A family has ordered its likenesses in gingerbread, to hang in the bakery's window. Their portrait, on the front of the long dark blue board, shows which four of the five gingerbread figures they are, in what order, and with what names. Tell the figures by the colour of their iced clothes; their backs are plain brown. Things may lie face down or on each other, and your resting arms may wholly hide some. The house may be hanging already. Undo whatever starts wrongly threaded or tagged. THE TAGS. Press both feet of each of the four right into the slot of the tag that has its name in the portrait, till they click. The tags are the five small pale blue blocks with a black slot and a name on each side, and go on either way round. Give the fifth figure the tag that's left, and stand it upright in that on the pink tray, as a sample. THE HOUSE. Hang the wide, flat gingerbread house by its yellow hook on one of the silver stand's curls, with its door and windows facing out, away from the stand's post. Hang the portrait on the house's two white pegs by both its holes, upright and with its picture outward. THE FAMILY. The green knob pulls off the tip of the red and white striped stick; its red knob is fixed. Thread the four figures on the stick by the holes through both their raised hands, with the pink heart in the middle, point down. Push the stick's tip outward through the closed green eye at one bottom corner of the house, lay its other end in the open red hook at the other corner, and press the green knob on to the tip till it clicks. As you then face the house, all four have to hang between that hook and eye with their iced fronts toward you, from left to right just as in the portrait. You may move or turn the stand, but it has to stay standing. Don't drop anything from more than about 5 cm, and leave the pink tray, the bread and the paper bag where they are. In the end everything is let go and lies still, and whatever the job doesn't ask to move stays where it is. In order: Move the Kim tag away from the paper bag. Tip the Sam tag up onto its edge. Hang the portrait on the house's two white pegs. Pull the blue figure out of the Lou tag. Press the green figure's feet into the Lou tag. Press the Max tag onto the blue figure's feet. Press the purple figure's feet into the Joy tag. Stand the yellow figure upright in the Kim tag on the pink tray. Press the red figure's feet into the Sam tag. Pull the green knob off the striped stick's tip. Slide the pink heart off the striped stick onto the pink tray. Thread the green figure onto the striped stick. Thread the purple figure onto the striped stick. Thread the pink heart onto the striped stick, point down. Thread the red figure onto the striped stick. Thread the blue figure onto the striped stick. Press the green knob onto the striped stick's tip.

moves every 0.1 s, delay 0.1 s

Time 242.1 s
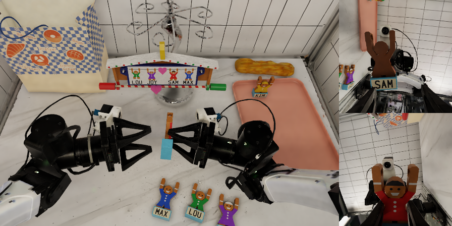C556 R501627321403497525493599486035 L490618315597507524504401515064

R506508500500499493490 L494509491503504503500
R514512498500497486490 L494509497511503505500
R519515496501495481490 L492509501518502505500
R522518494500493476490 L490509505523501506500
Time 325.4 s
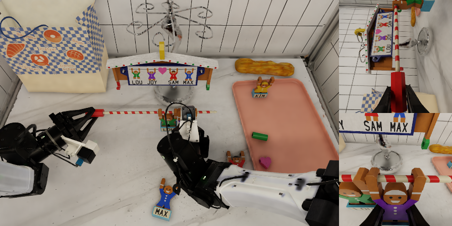C556 R514648342501535594600494501035 L452640344572500569505600495020

hold
R500500500500500500514
R500500500500500500514
R500500500500500500513
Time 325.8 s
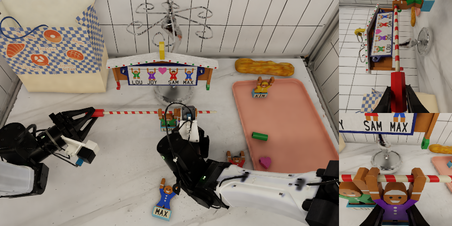C556 R514648342501535593600494501041 L452640344572500569505600495020

hold
hold
hold
R500496495
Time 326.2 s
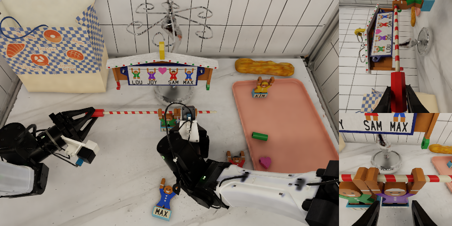C556 R514648342501536593600494501048 L452640344572500569505600495020

R499492491
R499485483
R501476477
R508475479498497499500
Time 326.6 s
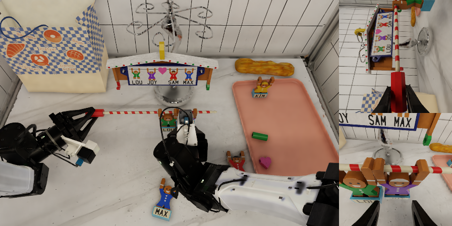C556 R512647337500537593600492503048 L452640344572500569505600495020

R515480483496495496500
R524494489491490491500
R528508491487485487500
R531518492484482484500
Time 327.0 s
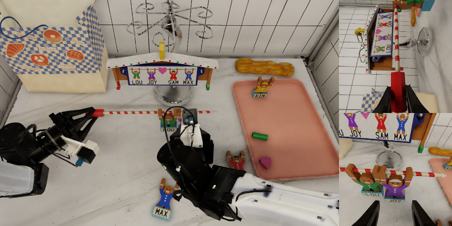C556 R515640334497539592599491508048 L452640344572500569505600495020

R527519491483479483500
R523519490482477483500
R522519489482476484500
R522520487482476484500
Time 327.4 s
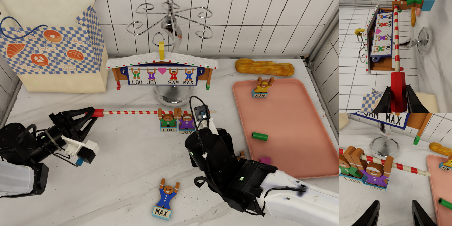C556 R526644334490554584594477525048 L452640344572500569505600495020

R522520485482475484500
R522520484482474484500
R522519484482474484500
R521517485482474485505
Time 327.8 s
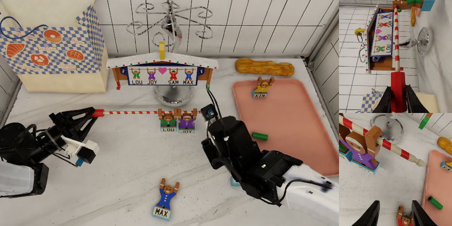C556 R535649332487569571583469546048 L452640344572500569505600495020

R519513486483474486505
R518509487484475488500
R518509487483475488500
R519512486482475487500
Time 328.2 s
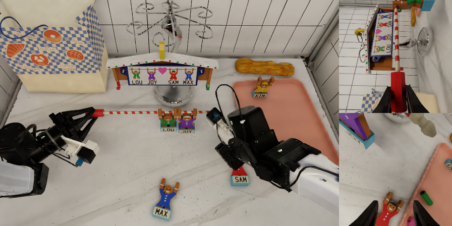C556 R543652331487580559571466562052 L452640344572500569505600495020

R520515485481475487500
R521516483481475487500
R522516483481475488500
R522514483481475488500
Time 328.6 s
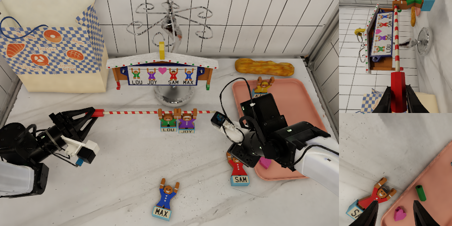C556 R552656330491591541550468580052 L452640344572500569505600495020

R522513483481475488500
R522513483481476489500
R523513482481476489500
R524513482481477489505
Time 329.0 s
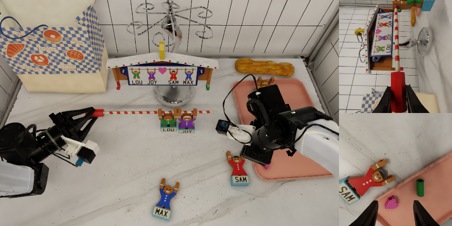C556 R560659328498597526530476593052 L452640344572500569505600495020

R524511482481478489505
R518508484485483492500
R517507485487485493500
R515506485488487494500
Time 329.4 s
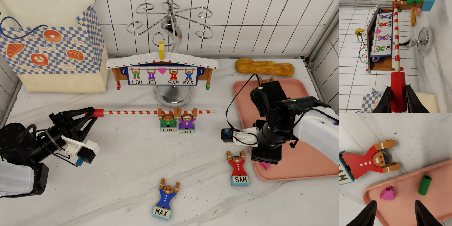C556 R566662327505599514512485598056 L452640344572500569505600495020

R515506486488489494500
R513505487489490495500
R511504487490492496500
R511504487490493497500
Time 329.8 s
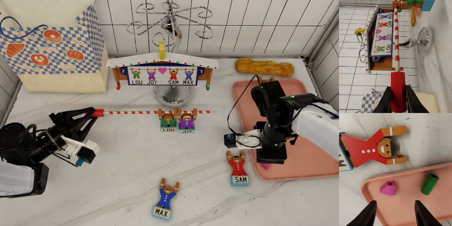C556 R569663326510599509503491600056 L452640344572500569505600495020

R511504487490493497500
R511505487490493497500
R508503487491494498500
R505502487492496499500
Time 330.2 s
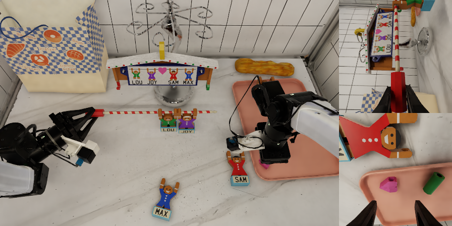C556 R572664326515599505497496600056 L452640344572500569505600495020

R503501488494498501500
R503501488494498501500
R502502488494499501500
R502502488494499501500
